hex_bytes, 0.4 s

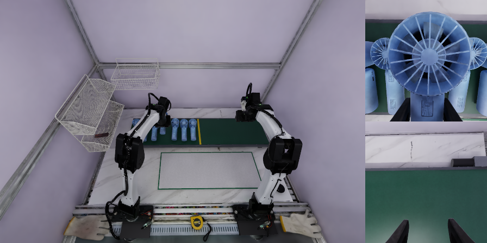R 373 719 617, 0 85 52, 100 0 1, 50. L -117 754 586, 0 93 38, 100 -1 1, 34. Camera 894, 1 78 63, 100 -1 0

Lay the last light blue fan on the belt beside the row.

80080080080080080072F75E814A22800800800C66
